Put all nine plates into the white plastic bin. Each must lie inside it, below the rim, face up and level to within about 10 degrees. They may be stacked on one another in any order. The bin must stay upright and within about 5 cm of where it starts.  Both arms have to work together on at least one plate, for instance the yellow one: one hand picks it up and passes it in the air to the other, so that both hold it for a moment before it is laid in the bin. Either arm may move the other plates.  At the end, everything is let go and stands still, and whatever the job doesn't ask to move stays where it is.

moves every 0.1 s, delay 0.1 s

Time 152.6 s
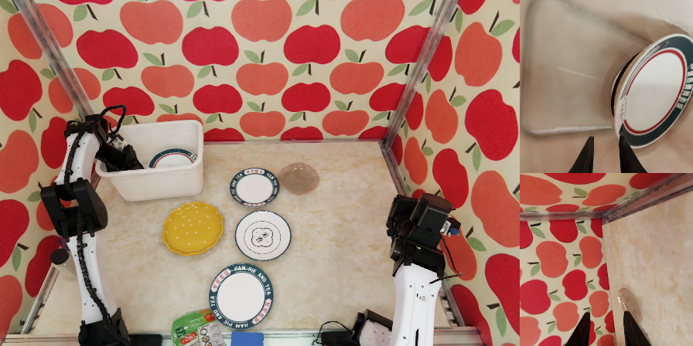C550 R587656358522546586492589455032 L391687412535590525583458536025

L516489507506505495500
L513489507505504496500
L509491506504503497500
L507492504503502499500
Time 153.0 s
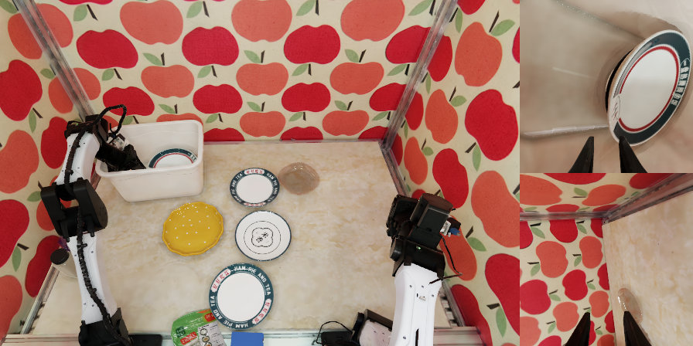C550 R587656358522546586492589455032 L393686412539588526583454532025

L504495503
L502499501
hold
hold
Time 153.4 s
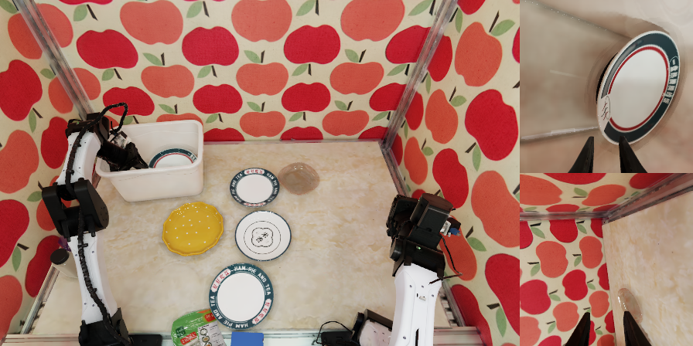C550 R587656358522546586492589455032 L394684413540587527583453530025

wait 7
L503494503503500498508
L506488506506501496508
L512479509510502493500
L518469512514504491500
L524457512518506489500
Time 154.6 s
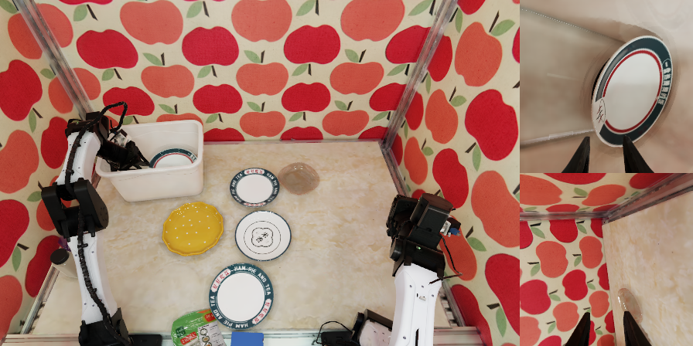C550 R587656358522546586492589455032 L395683414542585531582449528033

L529447513522509488500
L534440501521512489500
L537436491519514491500
L535446478513514493500
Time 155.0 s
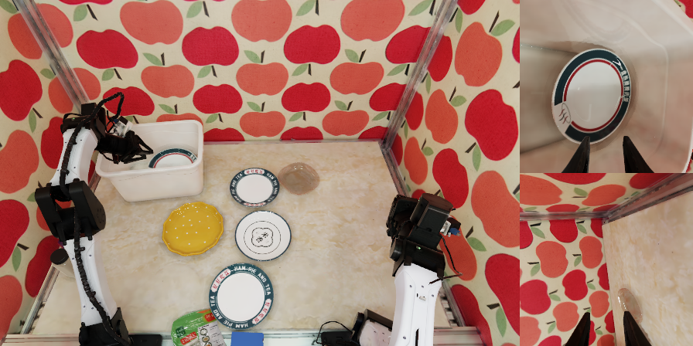C550 R587656358522546586492589455032 L403669417552575541578439512033

L531458470508512495500
L526471463503511496500
L518485472501508497500
L517491470499507497500
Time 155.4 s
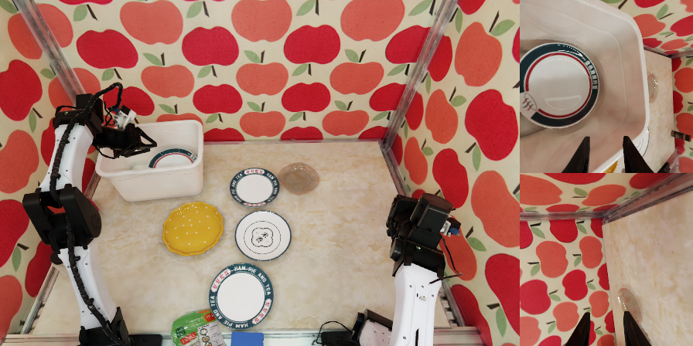C550 R587656358522546586492589455032 L411654409558569542577436498033

L518495465498506497500
L521495457497507497500
L517492468499506497500
L516494469500506497500
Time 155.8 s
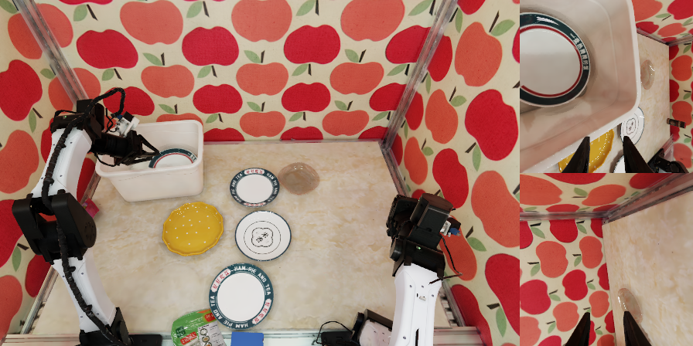C550 R587656358522546586492589455032 L416653398561570537576435497033

L516503466499505497500
L519511457496506497500
L516505470499505497500
L515504473501505497500
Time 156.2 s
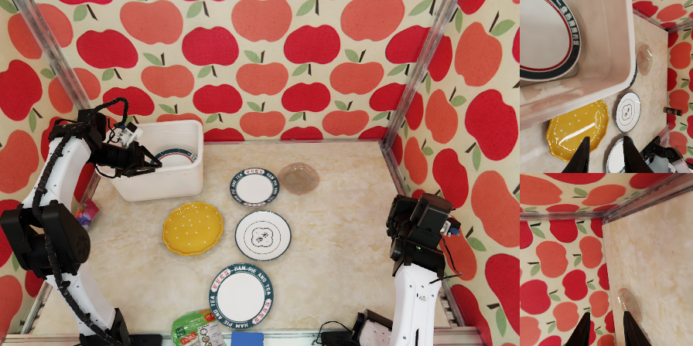C550 R587656358522546586492589455032 L421655385563571530575434497033

L515508471500505497500
L517514462498505497500
L514509472500504498500
L514509473500504498500
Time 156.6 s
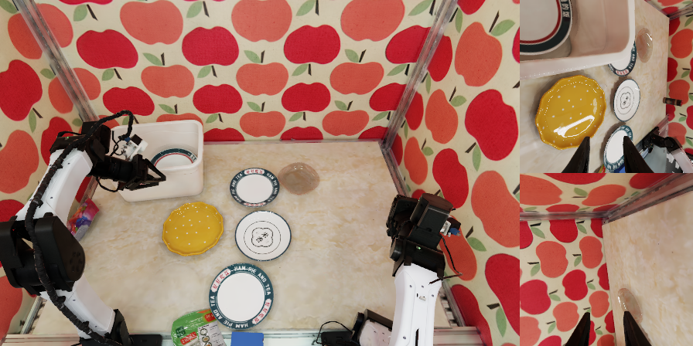C550 R587656358522546586492589455032 L425658377565572527575434497033

L514512472500504498500
L516518464498505498500
L513513473498504498500
L512512474499504498500
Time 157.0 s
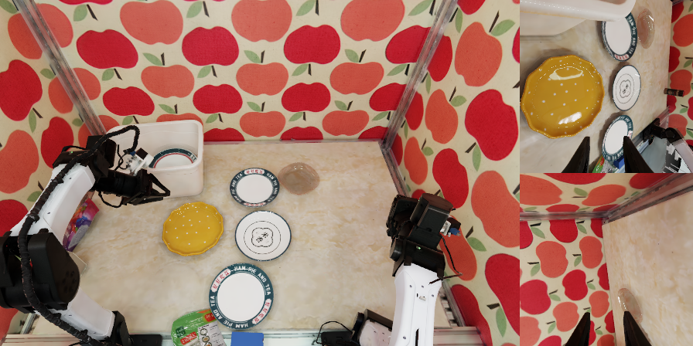C550 R587656358522546586492589455032 L429661367566572522574433496033

L513515471499503498500
L516521462497504498500
L513514471498503498500
L512514474498502498500
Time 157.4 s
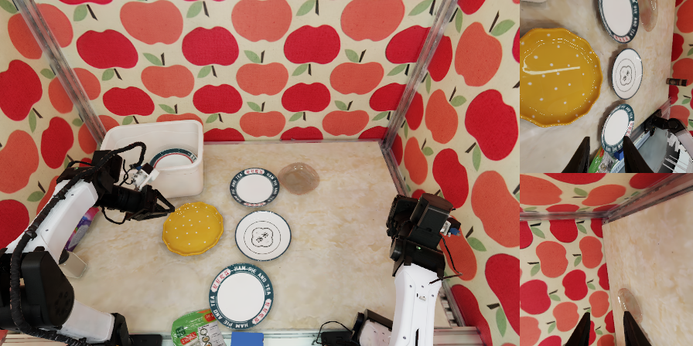C550 R587656358522546586492589455032 L433666356567572518574433495033

L512517472497502498500
L515523463495502498500
L511517473496501499500
L511517474496501499500
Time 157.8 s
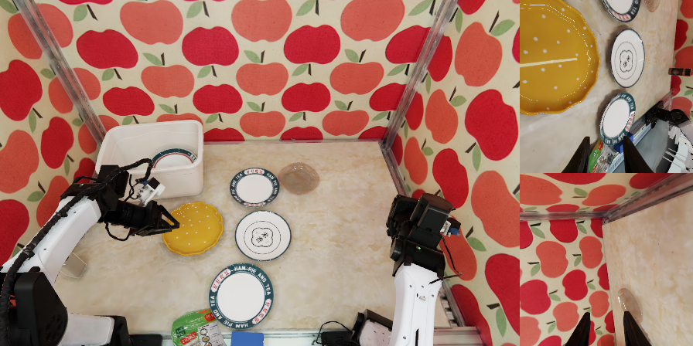C550 R587656358522546586492589455032 L437671347568572514573432494033

L511519473496501499500
L513525464494502500500
L510519472495501500500
L509519474496501501500
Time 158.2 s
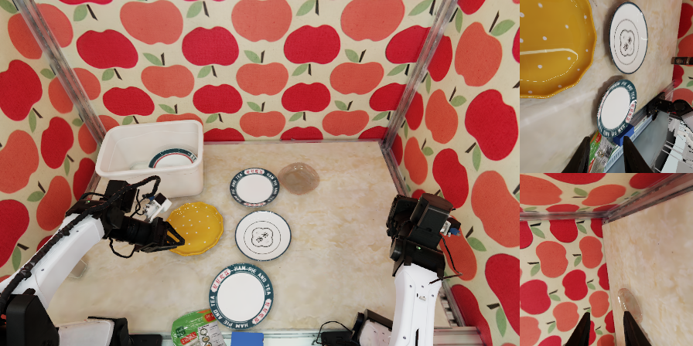C550 R587656358522546586492589455032 L441675337569572509573432494033

L510523473495500501500
L512528466494501501500
L513530466493501502500
L512529471494501502500
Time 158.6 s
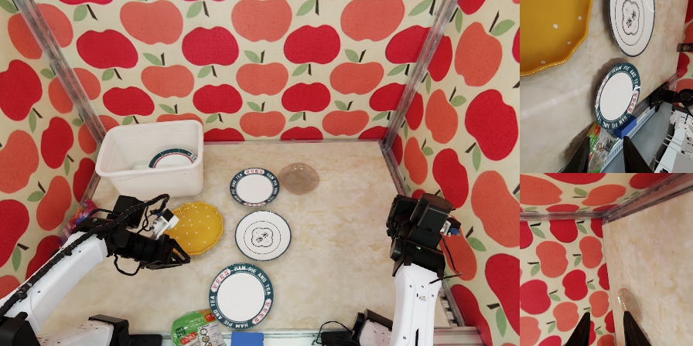C550 R587656358522546586492589455032 L446681327568573503573432493033

L510527477495500502500
L508526485495499502500
L507524491496498502500
L506523495497498502500
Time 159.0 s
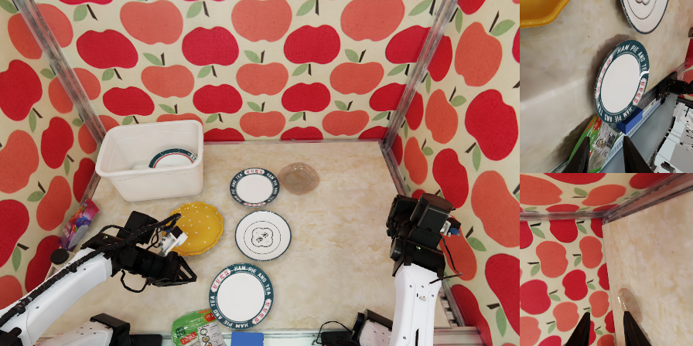C550 R587656358522546586492589455032 L450688319567574497574433494033

L505522496497498501500
L502518498497498501500
L502516499498498501500
L502515500
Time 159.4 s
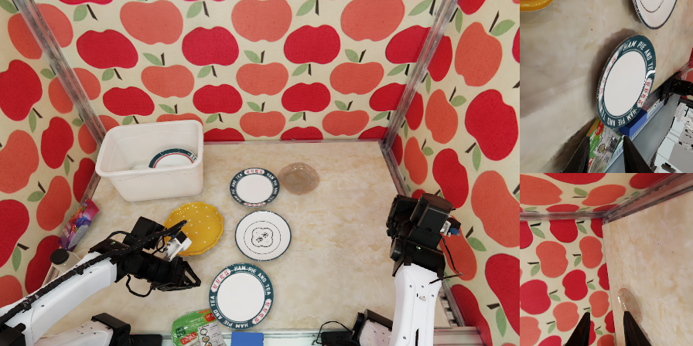C550 R587656358522546586492589455032 L452692318567574496574433495033

L502517498
L501518498498499502500
L501518498
L500515498
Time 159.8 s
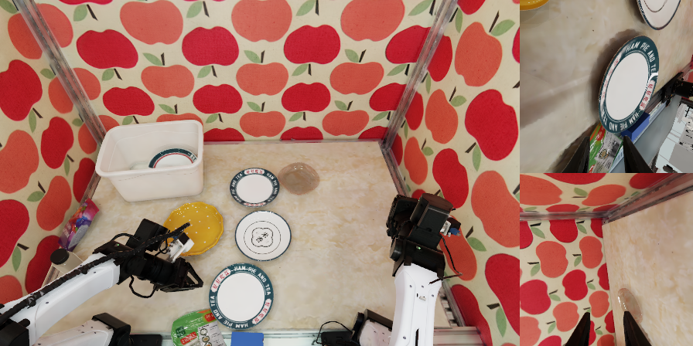C550 R587656358522546586492589455032 L453695318567574496574433495033

L499513498
L498510498
L498510497
L498510496497499501500
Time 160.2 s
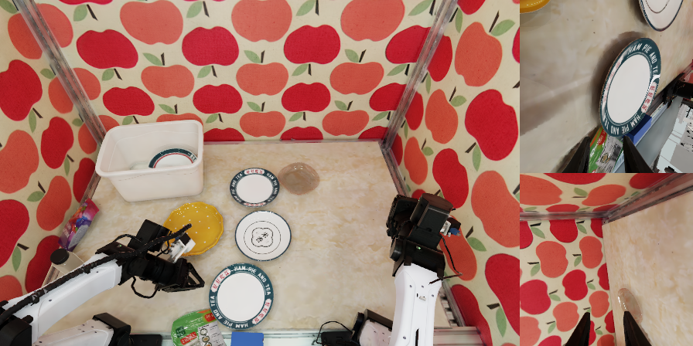C550 R587656358522546586492589455032 L453696318567574496574433494033

L497510496497499501500
L498508497
L499504499
hold
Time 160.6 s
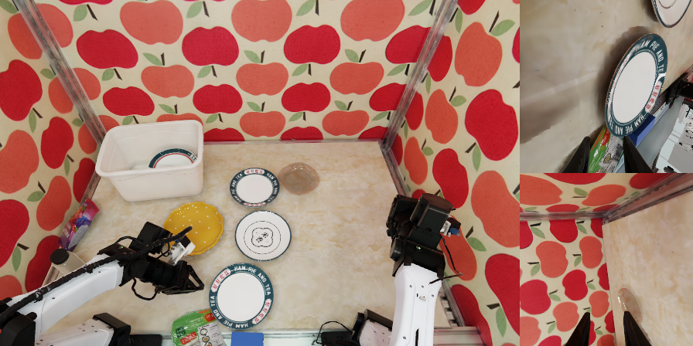C550 R587656358522546586492589455032 L453698317566575495575433496033

hold
hold
hold
L502504499
L505508499
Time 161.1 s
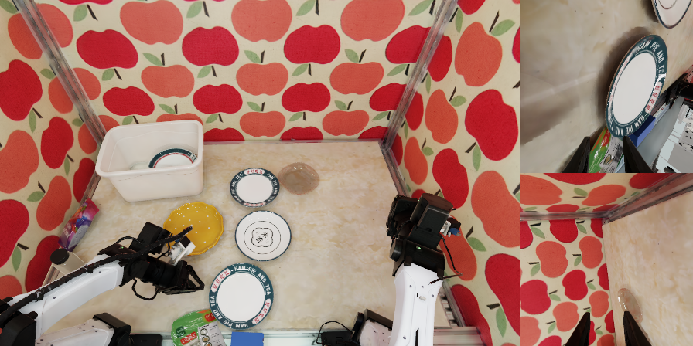C550 R587656358522546586492589455032 L453698318566575495574433496033

L509511500
L512512501
L513511503
L513510504
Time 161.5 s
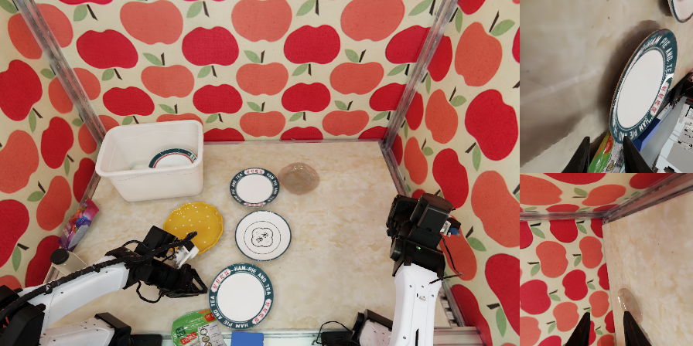C550 R587656358522546586492589455032 L455702316566575493575434497033

L514508505502499499496
L515506505503498499500
L516504505503498499491
L517503504502498499493
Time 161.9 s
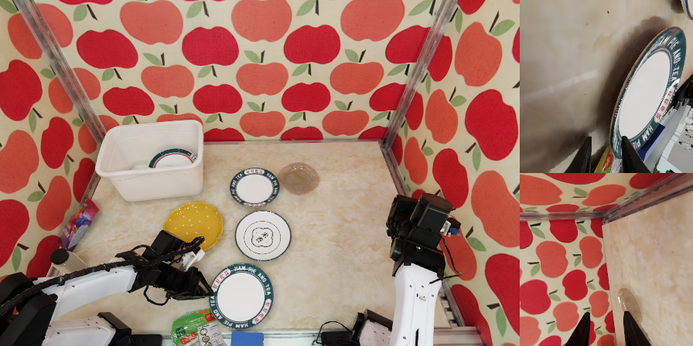C550 R587656358522546586492589455032 L459706316566575493575434497028

L517503505502498499490
L516504505502498499494
L513503505502498499492
L510504505502498499494
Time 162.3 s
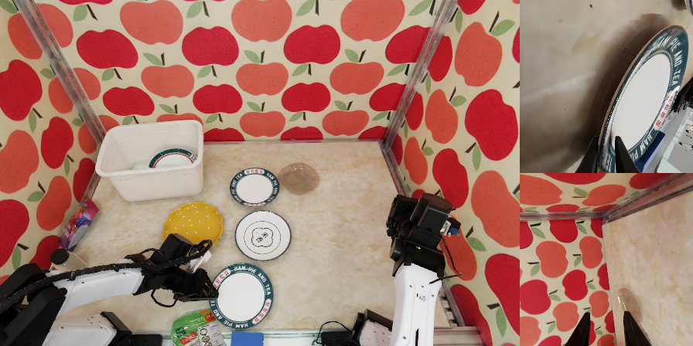C550 R587656358522546586492589455032 L463708316566575493575434497016

L505504504501499500494
L502505503
L500505502
L498506501
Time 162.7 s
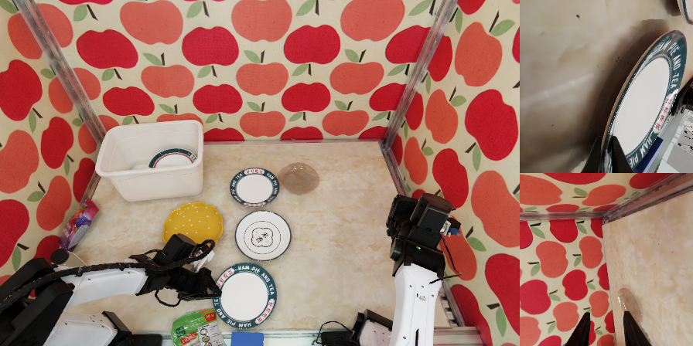C550 R587656358522546586492589455032 L466708317567574494574432496011

L497505500500499502490
L497504499500499502490
L493498501500499501491
L488493505499498502493
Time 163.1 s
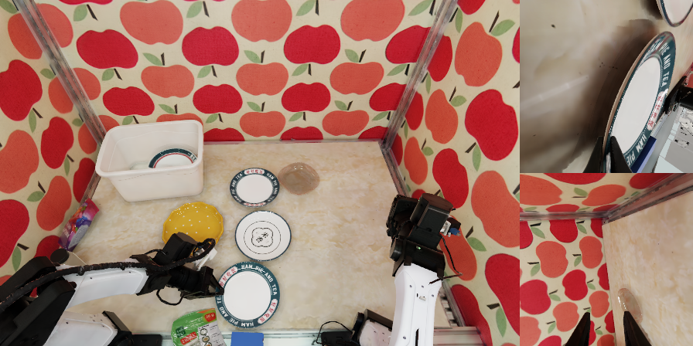C550 R587656358522546586492589455032 L468706317571570494570429494008

L488482505498499499493
L489475506498499498495
L494465504498500494495
L498458503499502490500
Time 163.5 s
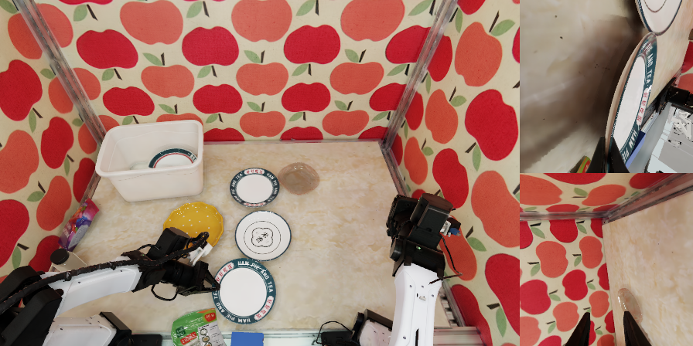C550 R587656358522546586492589455032 L465701319573568495568427498005

L502464501500503491496
L507470500501505491496
L508478499502505492496
L508481500502505493496
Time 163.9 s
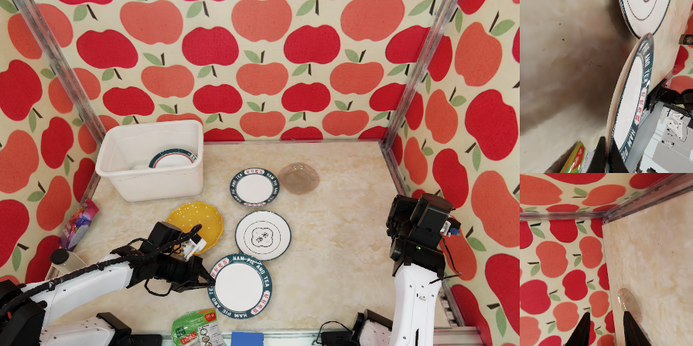C550 R587656358522546586492589455032 L463696320574567495567426502005

L509481502503504493496
L509481503504504492496
L508483504504503493496
L506487503504503495496
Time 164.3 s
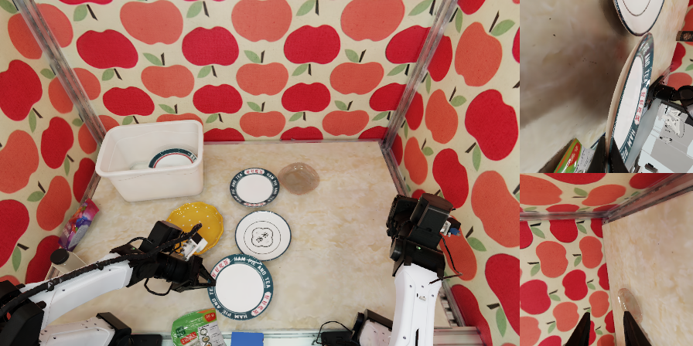C550 R587656358522546586492589455032 L464694319576565493565424501005

L504492503503501497496
L502496502
hold
hold
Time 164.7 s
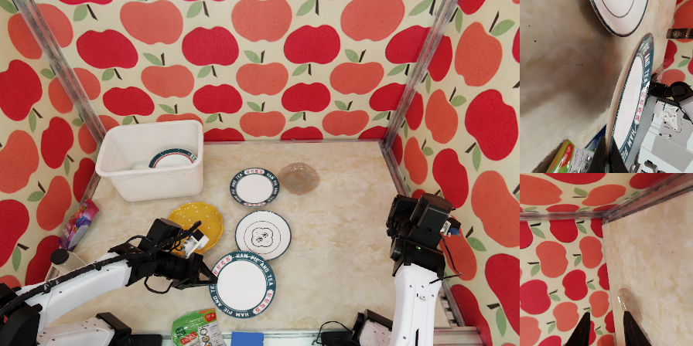C550 R587656358522546586492589455032 L465692320578562494562422497005

hold
L500502500
L499502500
L499502500
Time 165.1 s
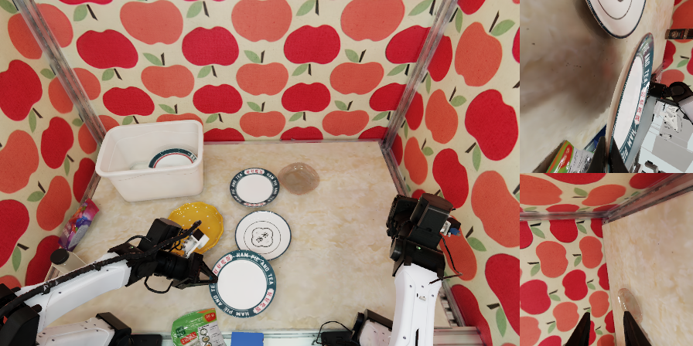C550 R587656358522546586492589455032 L465691320579562494562421496005

L499503499
L499502499
L499503499
L499503500
L499502499
L499502499
L499503499
L498503500
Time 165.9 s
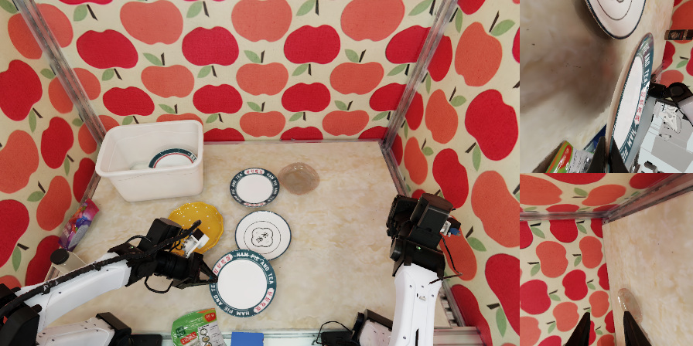C550 R587656358522546586492589455032 L465691320579562495562421497005

L498502500
L499502499
L499502499
L495496507500499500496
L490489516500497499496
L483479527501495497496
L481470534502496495496
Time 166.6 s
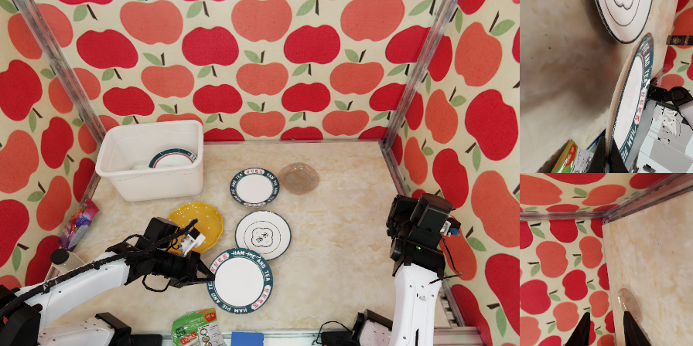C550 R587656358522546586492589455032 L462691323578563498563422501005

L477462539502496493496
L474460540501497492496
L471458540500497492496
L472458538500498491496
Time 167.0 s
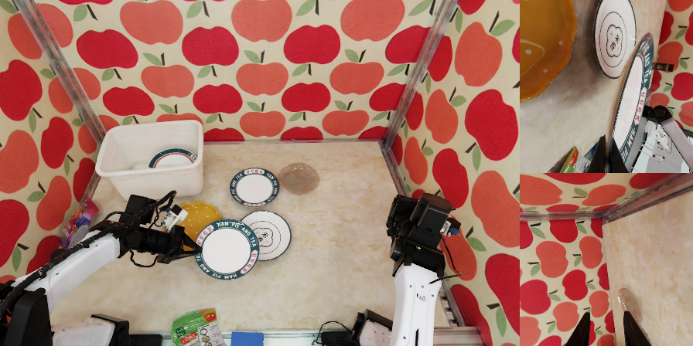C550 R587656358522546586492589455032 L452681339580560510560420505005

L476462531500499492496
L481467525499499492496
L485470521499499492496
L491477512498501492496
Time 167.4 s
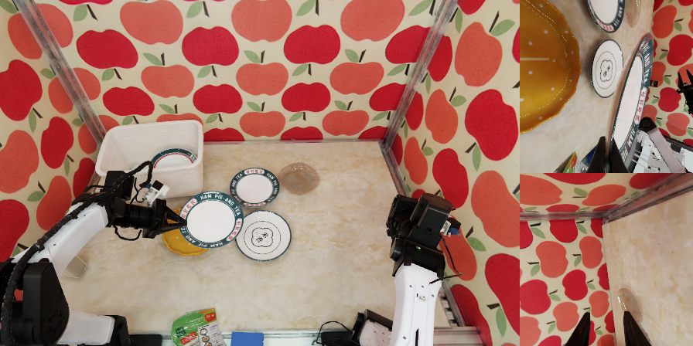C550 R587656358522546586492589455032 L442671353581557518556418507005

L490476515499500492496
L489475519499499492496
L485471526500497492496
L489475520500498493496
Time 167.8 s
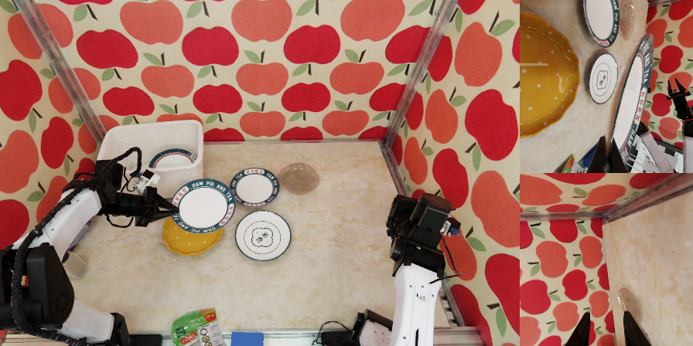C550 R587656358522546586492589455032 L436666360581554521554416509005

L489477520499498493496
L488478522499497493496
L484476529499495493496
L488479522499497494496
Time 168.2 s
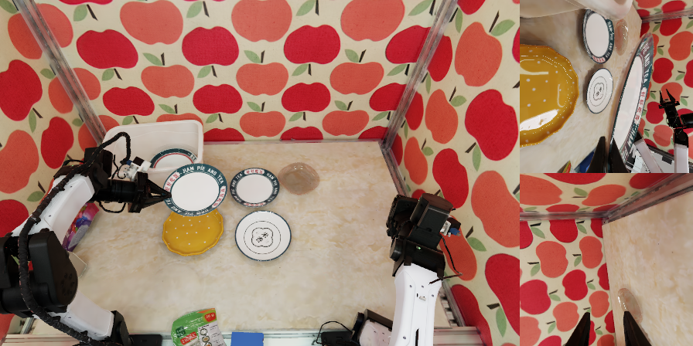C550 R587656358522546586492589455032 L430661369581553527552415511005

L489481523498496494496
L488483525497495495496
L483483532496493495496
L486486525497494496496
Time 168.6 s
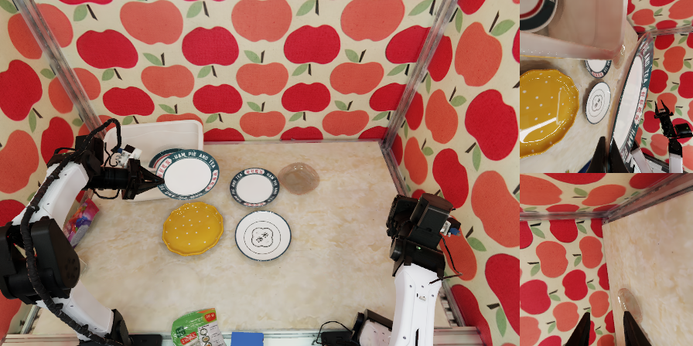C550 R587656358522546586492589455032 L424656379579552533551415513005

L486489526496493497496
L485491528495492498496
L480491537495491500496
L483495527496492500496
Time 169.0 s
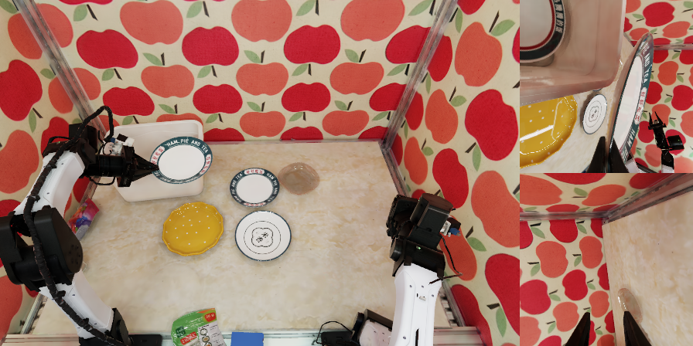C550 R587656358522546586492589455032 L419653387577552538549415517005

L482498526495492501496
L481499528494491502496
L481498533495491503496
L479501534494491504496
